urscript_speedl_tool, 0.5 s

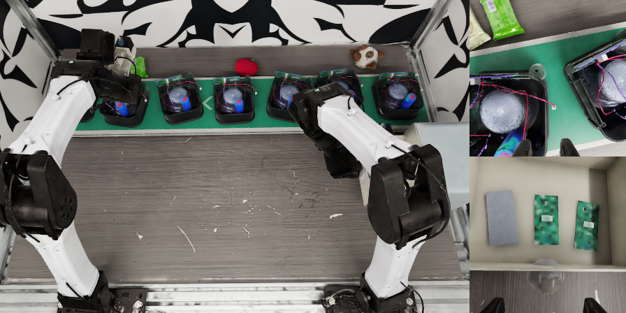R 261 772 323, 58 81 -10, 4 -15 -99, 55. L -280 738 515, 9 88 46, 98 0 -19, 21. Camera 881, -2 91 41, 100 2 0

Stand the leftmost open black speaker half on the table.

speedl(in_tool([0.000, 0.000, 0.000, 0.00, 0.00, 0.00]), a=5) # right
rq_move(87) # right
speedl(in_tool([-0.036, -0.001, 0.070, 0.00, 0.00, 0.00]), a=5) # left
rq_move(191) # left
